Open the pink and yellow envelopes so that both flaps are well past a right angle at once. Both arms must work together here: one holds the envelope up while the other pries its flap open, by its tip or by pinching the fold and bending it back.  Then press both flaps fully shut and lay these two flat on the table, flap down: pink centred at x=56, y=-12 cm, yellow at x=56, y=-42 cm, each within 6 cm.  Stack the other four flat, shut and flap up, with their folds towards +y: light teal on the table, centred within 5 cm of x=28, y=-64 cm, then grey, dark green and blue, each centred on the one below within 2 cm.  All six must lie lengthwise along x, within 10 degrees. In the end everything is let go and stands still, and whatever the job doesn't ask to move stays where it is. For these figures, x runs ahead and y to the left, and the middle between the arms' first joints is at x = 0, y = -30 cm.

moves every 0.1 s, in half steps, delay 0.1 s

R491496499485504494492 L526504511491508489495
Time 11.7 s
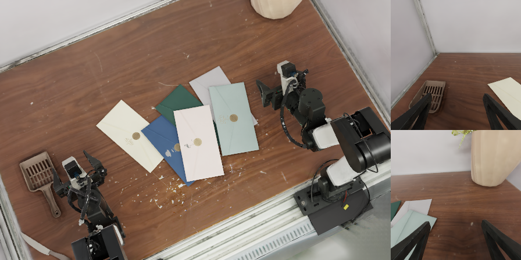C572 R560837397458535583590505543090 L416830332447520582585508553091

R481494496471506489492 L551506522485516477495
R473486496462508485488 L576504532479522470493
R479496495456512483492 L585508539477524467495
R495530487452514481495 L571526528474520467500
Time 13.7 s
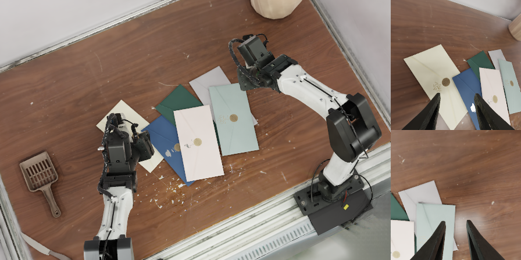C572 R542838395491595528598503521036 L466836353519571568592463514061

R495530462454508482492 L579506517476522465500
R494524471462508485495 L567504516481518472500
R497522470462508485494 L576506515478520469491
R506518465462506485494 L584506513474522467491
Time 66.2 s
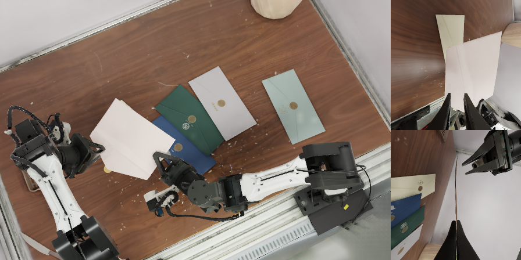C572 R474809328426526562466406499002 L440814334559573535554432550030

R439556420460456476499 L508496513551510477506
R439564417459456475499 L512486514539510486500
R439578420460456474499 L513484512529508491500
R452588433467462474499 L511482508521506495500
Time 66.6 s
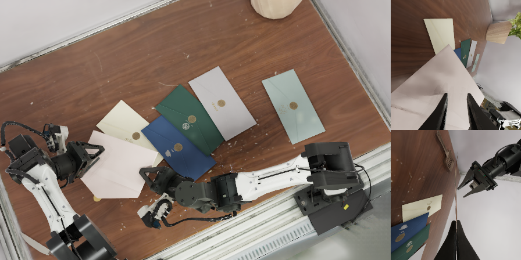C572 R465811317417540540460409509002 L439815335565561545549421537035

R463592449473468476499 L510486503513504495500
R475584473481480482499 L510488500511504495500
R480574486489490487499 L511490498508504496500
R486554492494494491499 L510492497507502497500
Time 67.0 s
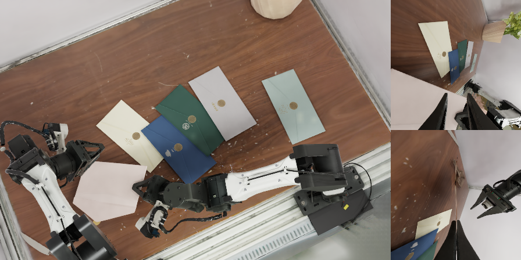C572 R462821311417550525452413513002 L440814335566559546548419533035

R487542493496496495499 L507492497
R488530496 L504492498
R490528497 L502490501
R493530500 L500492500
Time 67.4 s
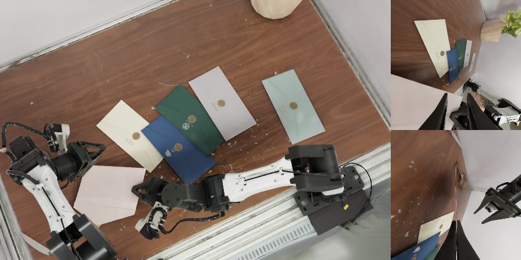C572 R461822310417550523452414513002 L441814335567557547547418532035

R493532500 L500496500
R502556497499500494514
R511580495499500494509
R525602493500500493516
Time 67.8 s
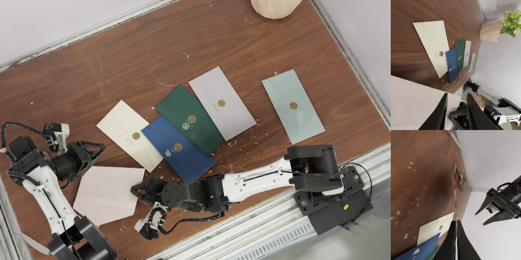C572 R461826310417550523452414514012 L441813335567557547548418531035

R531606490499500494508
R525586489498500499505
R523566485499500502505
R524554480499498504505
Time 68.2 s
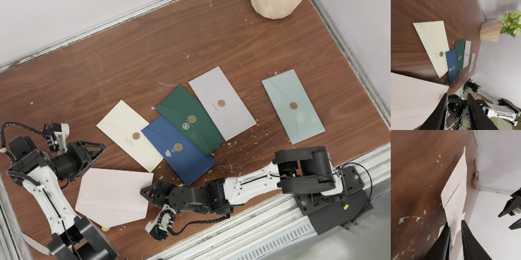C572 R468842310419554523448416514022 L441813335567557547548418531035

R527544480
R529542484
R533526484
R538512485
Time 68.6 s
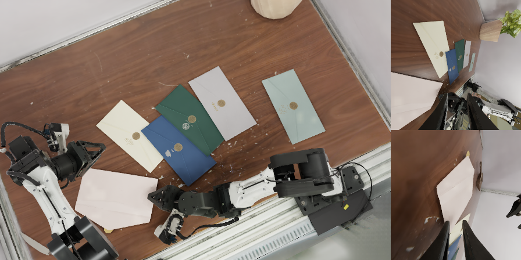C572 R473847307418553522448415514024 L441813335567557547548418531035

R543490484
R541466487
R530446489500504507500
R525450493499504504500
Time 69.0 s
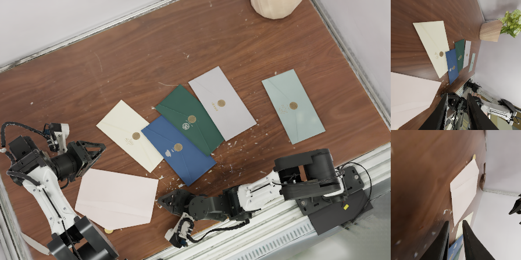C572 R479843305417551521451414514024 L441813335567557547548418531035

R525472496
R527488497503504492500
R526494499503502492500
R523494499503502492500
